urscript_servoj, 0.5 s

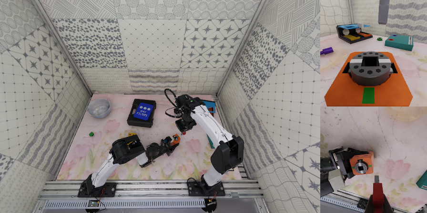R joints 23 95 92 -85 -1 -1, 275 -186 180, 1 3 -100, 39 -92 -2, 11. L joints -60 136 50 81 -1 0, 264 -152 37, 51 -85 -9, -86 -51 1, 38. Camera -106 -40 878, 63 -1 -78, -1 -100 1
servoj([0.4046, 1.6600, 1.6052, -1.4863, -0.0166, -0.0121]) # right
rq_move(224) # right
servoj([-1.0527, 2.3757, 0.8770, 1.4101, -0.0199, 0.0043]) # left
rq_move(152) # left

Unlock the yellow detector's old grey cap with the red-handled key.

servoj([0.1480, 1.5046, 1.4196, -1.3535, 0.0050, -0.0041]) # right
rq_move(255) # right
servoj([-1.0159, 2.1344, 0.7550, 1.2657, -0.1106, -0.0238]) # left
rq_move(183) # left
